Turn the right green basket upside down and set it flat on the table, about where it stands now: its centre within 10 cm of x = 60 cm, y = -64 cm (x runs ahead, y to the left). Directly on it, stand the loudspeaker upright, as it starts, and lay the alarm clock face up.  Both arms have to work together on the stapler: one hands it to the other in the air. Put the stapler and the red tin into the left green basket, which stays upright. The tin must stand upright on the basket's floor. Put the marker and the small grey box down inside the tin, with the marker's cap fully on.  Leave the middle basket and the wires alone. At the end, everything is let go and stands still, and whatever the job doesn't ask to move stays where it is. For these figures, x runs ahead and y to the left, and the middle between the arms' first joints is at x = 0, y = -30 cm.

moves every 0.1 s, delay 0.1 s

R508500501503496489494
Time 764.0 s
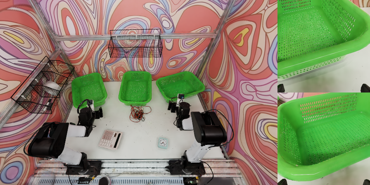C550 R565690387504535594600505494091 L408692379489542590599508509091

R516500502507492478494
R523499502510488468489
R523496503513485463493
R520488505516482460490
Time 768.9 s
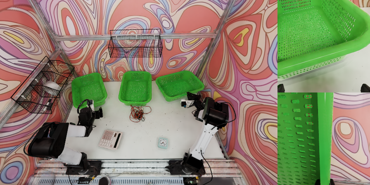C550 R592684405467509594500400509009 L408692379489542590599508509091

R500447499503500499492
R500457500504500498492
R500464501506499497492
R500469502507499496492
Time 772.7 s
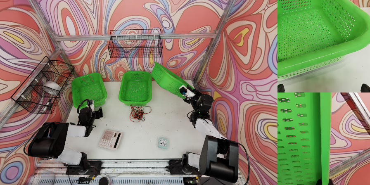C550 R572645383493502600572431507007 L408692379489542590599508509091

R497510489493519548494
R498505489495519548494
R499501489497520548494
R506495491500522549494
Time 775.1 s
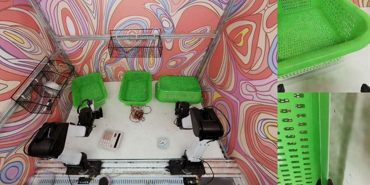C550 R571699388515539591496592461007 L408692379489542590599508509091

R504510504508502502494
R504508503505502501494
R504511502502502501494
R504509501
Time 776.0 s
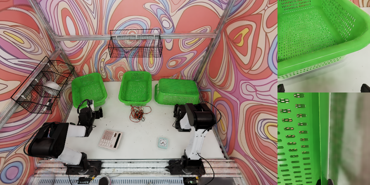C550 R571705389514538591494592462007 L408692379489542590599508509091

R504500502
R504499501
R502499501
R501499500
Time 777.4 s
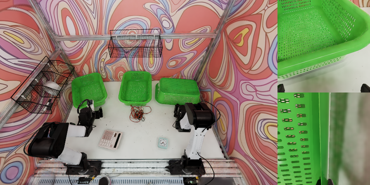C550 R572704389515536592493593465007 L408692379489542590599508509091

R500506499491500501500
R500508498486499502512
R499513494482499502500
R499516491483499502500
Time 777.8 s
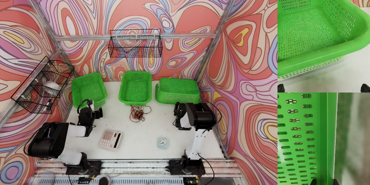C550 R573702392516538591493593463019 L408692379489542590599508509091

R497520489485499502500
R495517479487499502500
R494509472489499502500
R492500466491497500500
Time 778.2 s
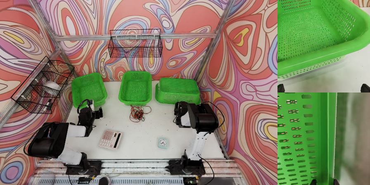C550 R573703391516544588492590457019 L408692379489542590599508509091

R489499464492495499500
R480499459491485493512
R470502454487475486512
R462503452486466481517
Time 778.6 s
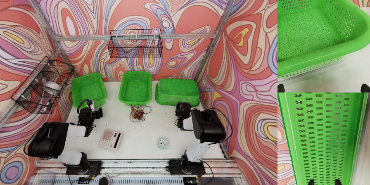C550 R571693383513540591498592460031 L408692379489542590599508509091

R458503454487461478511
R457511453485459476517
R458518451484458475511
R459519448484458475516
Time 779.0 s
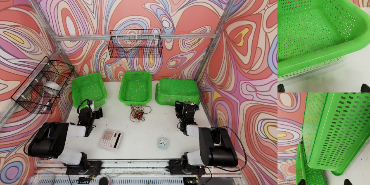C550 R561681375492537592532589467051 L408692379489542590599508509091

R461520446484457476511
R464519445485458476516
R466516446486457476510
R467515445488457477513
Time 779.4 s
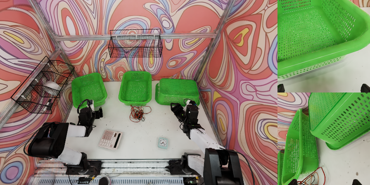C550 R553678367474544586559578479068 L408692379489542590599508509091

R469516444489457477508
R471521441489457478510
R472523440490457479506
R474524439491457479506
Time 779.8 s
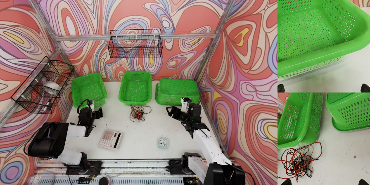C550 R547675358458553573580559504081 L408692379489542590599508509091

R476524438493456480500
R478526437494456481500
R479527437495456481500
R481528436495456482500
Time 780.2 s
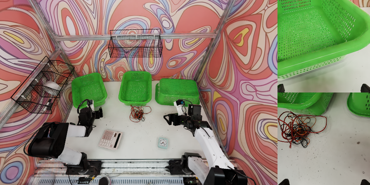C550 R542679346448566555585536538085 L408692379489542590599508509091

R483526436496456482500
R485525436497456483500
R487524436497457483500
R491524436497458483500
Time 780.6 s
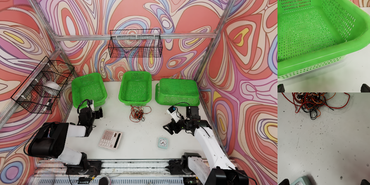C550 R539684335446575538570515570085 L408692379489542590599508509091

R494523436498458482500
R498524436498458482500
R500525435498459481500
R501522444494470487500
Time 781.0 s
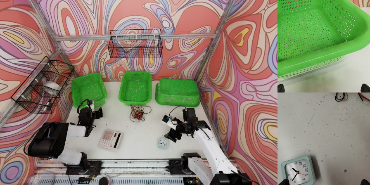C550 R538687327450582527541494591085 L408692379489542590599508509091

R501520452489481492500
R502517460486490496500
R500515463485493498500
R500514464484495499500
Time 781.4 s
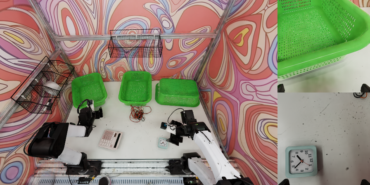C550 R539688324453585525528488595085 L408692379489542590599508509091

R499514464484496500500
R499512467485497501500
R498509472487498501500
R498504479490498501500
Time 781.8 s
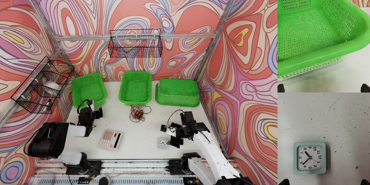C550 R539691319454587518525493596085 L408692379489542590599508509091

R498502484492499502500
R498500489495500501500
R499500494497500501500
R500500497
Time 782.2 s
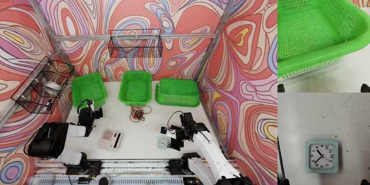C550 R538692315453587511524500597085 L408692379489542590599508509091

hold
hold
hold
hold
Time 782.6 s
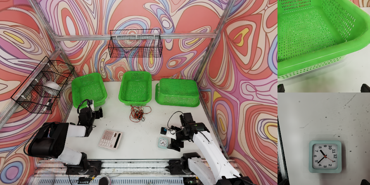C550 R538692314452587511523501597085 L408692379489542590599508509091

R495507502
R489515503
R485521505
R485521510502503500500
R489519514503504500500
